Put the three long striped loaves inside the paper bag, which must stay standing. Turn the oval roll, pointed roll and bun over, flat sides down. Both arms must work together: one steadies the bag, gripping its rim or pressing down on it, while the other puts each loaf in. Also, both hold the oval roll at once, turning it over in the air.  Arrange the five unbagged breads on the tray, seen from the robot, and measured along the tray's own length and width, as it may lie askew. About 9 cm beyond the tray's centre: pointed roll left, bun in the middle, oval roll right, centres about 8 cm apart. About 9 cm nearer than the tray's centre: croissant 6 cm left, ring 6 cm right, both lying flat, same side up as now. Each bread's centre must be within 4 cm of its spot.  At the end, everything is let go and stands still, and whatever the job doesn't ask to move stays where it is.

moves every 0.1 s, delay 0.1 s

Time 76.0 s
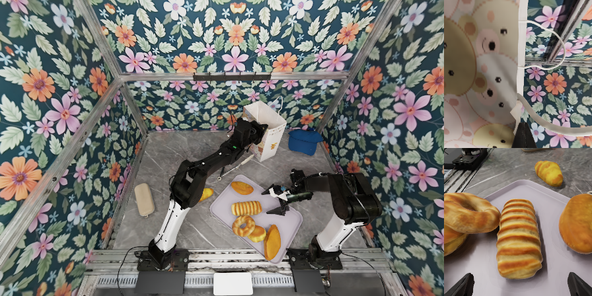C551 R547705331409541490490502599088 L551651407574508567506400505000

R489509499 L500507500
R477519496501500500500 L500507500
R468527495501501499500 L500507500
R476519504503503499500 L500507500
R481513515505505500500 L500507500
R483509520506505501500 L500507500
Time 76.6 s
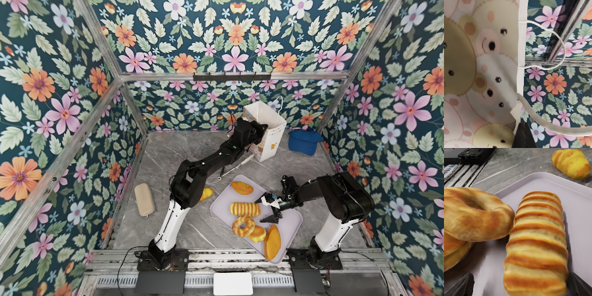C551 R539714325410542486487505599088 L551651407574508567506400505000

R487507516505504501495 L500507500
R492503513504503500495 L500507500
R496498514505503500494 L500507501
R498497511504502500494 L500507500
R498497509504502501494 L500507500
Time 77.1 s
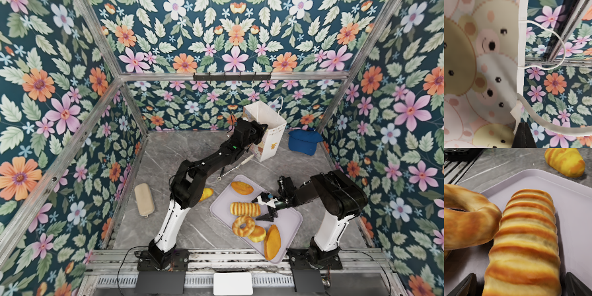C551 R536716327410542489489504599080 L551651407574508567506400505000

R498497509504501501494 L500507500
R498497507503501501494 L500507500
R499498505502501500494 L500507500
R499498503501501500494 L500507500
R499499502501500500494 L500507500
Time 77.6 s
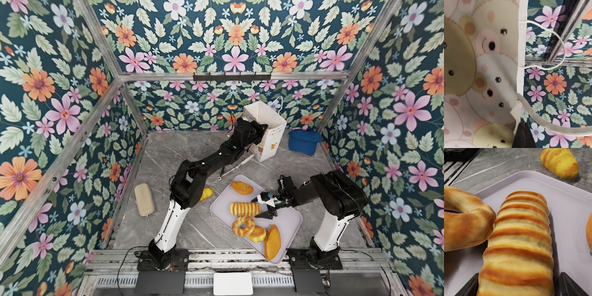C551 R536716329410542491491502600070 L551651407574508567506400505000

R500499501501500500494 L500507500
R500499501501500500494 L500507500
R500499501501500500494 L500507500
R500499500501500500494 L500507500
R500499500501500500494 L500507501
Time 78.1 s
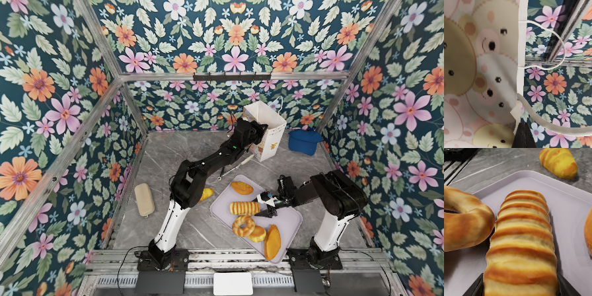C551 R535716329410542491491502600060 L551651407574508567506400505000

R500499500500500500494 L500507500
R500499500500500500494 L500507500
R500499500500500500494 L500507500
R500499500500500500494 L500507500
R500499500500499500495 L500507500
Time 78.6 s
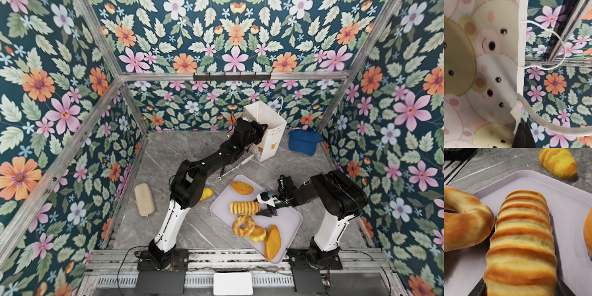C551 R535716329410542491491501600054 L551651407574508567506400505000

R500499499500499500495 L500507500
R510477500500500500507 L500507500
R519454502 L500507500
R517458502 L500507500
R512477498 L500507500
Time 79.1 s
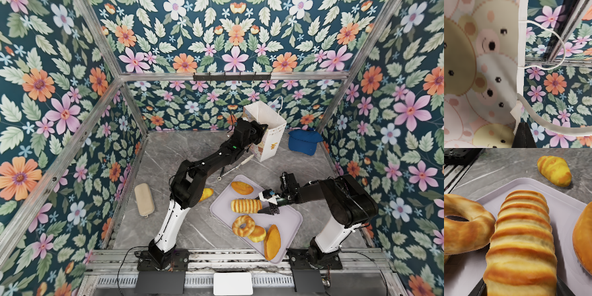C551 R539704333410543496493494600054 L551651407574508567506400505000

R505500486492497501500 L500507500
R502506485491498501500 L500507500
R501504491494498502500 L500507500
R501502494495499502500 L500507501
R500501496496499503500 L500507500
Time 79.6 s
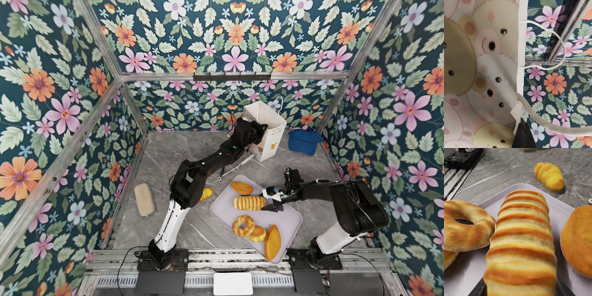C551 R540705330411544492491500600054 L551651407574508567506400505000

R500499498498500502500 L500507500
R499498500 L500507500
L500507500
L500507500
L500507500
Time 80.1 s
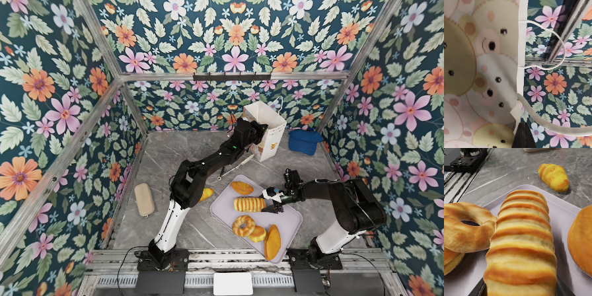C551 R540705329410542490490502599054 L551651407574508567506400505000

L500507500
L500507500
R509480512500506500500 L500507500
R518461522500511499500 L500507500
R525443531500516499500 L500507500
R526436532499517498500 L500507500
R526440525495518497500 L500507500
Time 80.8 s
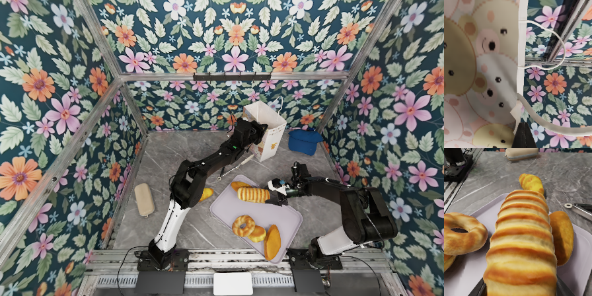C551 R546689339409541506504495600054 L551651407574508567506400505000

R527444522491519497500 L500507500
R529446521491521496500 L500507500
R530445523491523495500 L500507500
R531445522492525495500 L500507500
R532445522492526495500 L500507500
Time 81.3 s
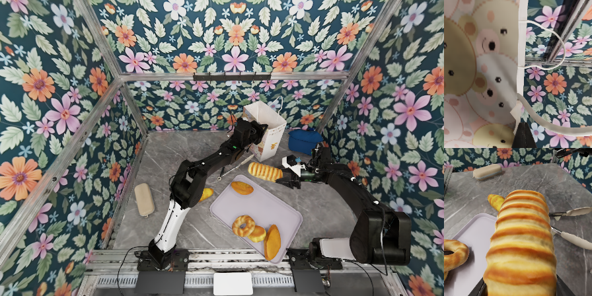C551 R557664350413542527529499596054 L551651407574508567506400505000

R533447525492528495500 L500507500
R533450530493529495500 L500507500
R531456540493530495500 L500507500
R530462548494530495500 L500507500
R526475553494528495500 L500507501
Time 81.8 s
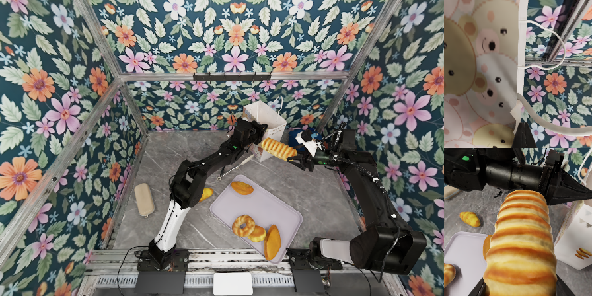C551 R567643362426546549556501583054 L551651407574508567506400505000

R522487554495525496500 L500507501
R520491554497523496500 L500507500
R514490541501517496500 L500507500
R510486543504516495500 L500507500
R507483546505515495500 L500507500
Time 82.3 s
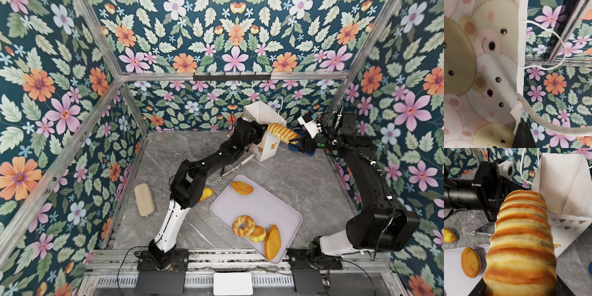C551 R572642377439553559573509568054 L551651407574508567506400505000

R505482555506515495500 L500507500
R506484545506513495500 L500507500
R503486543506512495500 L500507500
R498484544507510496500 L500507500
R492482552508510496500 L500507500
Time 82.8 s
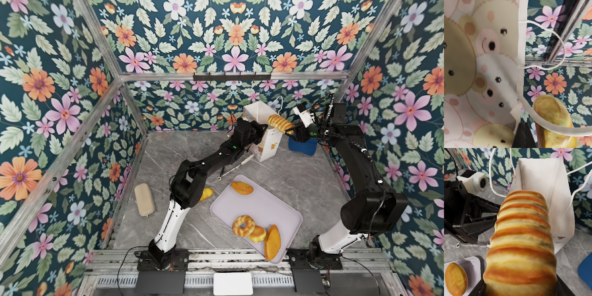C551 R570641392446556563579508561054 L551651407574508567506400505000

R496485541507509496500 L500507501
R494486540507508496500 L500507500
R492484539508507497500 L500507500
R489483541508506497500 L500507500
R489487537506505497500 L500507500
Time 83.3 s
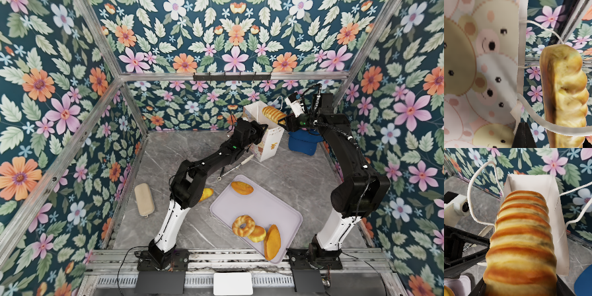C551 R564640406448555565581506559054 L551651407574508567506400505000

R495489526505506497500 L500507500
R498489521505506497500 L500507500
R499489518505506497500 L500507500
R497487520506505497500 L500507500
R497490520505505497500 L500507500
